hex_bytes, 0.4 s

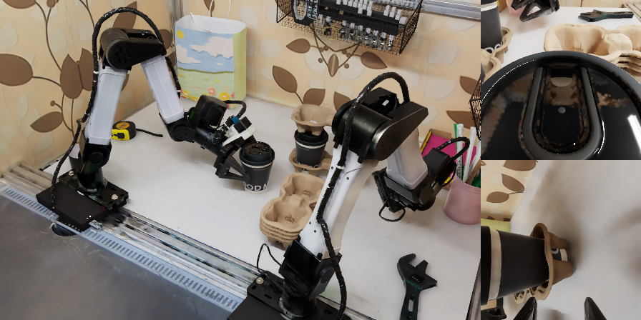R 347 698 923, -18 45 87, 38 85 -36, 35. L 39 699 982, 83 35 -44, -47 0 -88, 92. Camera 763, 0 57 82, 100 0 0

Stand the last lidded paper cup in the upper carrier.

81E81680C8087FE80FA06800800800800800800000
